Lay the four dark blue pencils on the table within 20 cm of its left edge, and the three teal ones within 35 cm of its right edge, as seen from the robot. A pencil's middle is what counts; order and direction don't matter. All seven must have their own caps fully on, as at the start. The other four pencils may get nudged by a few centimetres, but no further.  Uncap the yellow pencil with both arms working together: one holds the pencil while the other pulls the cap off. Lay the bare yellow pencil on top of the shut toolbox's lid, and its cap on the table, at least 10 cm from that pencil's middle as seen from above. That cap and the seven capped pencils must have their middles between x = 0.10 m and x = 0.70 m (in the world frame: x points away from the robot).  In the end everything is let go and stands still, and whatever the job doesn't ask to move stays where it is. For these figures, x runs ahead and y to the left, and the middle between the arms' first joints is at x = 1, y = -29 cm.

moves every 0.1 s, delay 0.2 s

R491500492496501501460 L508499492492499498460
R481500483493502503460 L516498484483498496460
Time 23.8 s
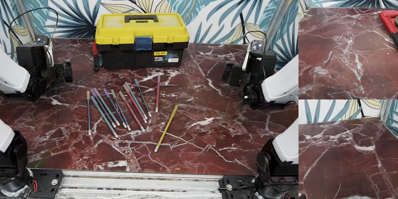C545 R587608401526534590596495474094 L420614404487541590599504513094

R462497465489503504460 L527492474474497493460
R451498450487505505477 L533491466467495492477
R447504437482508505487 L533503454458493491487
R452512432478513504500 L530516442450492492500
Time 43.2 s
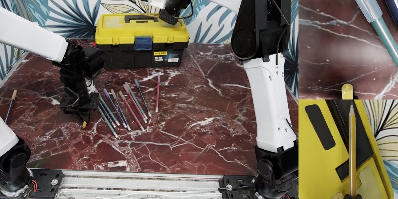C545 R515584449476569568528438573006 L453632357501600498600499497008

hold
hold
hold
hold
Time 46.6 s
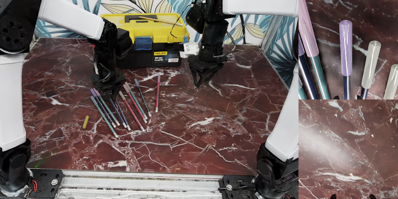C545 R545607378502600498584500555032 L471629381501600499588500547016

R499497502
R499497502
R499497502
R499498502
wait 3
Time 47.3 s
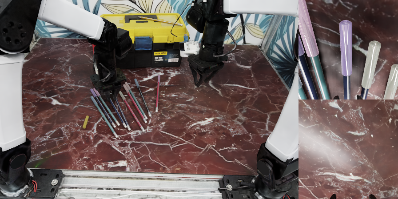C545 R545606378501600499584500555032 L471629381501600499588500547016

L499502500499499501500
L498504500
L497506499498499501500
L498507499498499502500
L498508498497500502500
L498508498497499502500
L499504499
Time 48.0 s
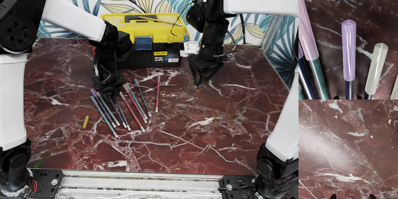C545 R545606379501600499584500555032 L471632380500600496588502547016

L499502500
hold
L499502500
L499502500
hold
L499489500499500501484
L499476500499500500484
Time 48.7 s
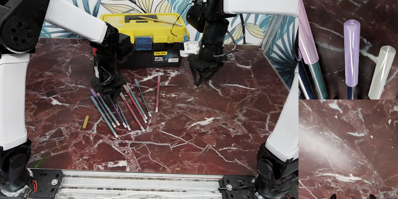C545 R545606379501600499584500555032 L470633379499600495588504547016

L499464499500500500495
L499455500500500500495
L498462499501500500495
L498469498
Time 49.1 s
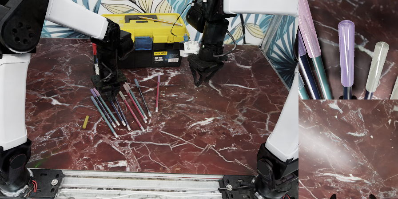C545 R545606379501600499584500555032 L471628380497600493588506547006

L497478496
L498483497
L500483500503500498495
L500483501503500498495
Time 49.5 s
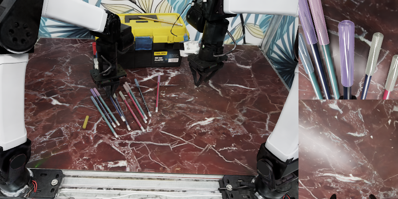C545 R545606379501600499584500555032 L470625379497600491588507547006

L500485501503500498495
L501490501
L501496501
hold
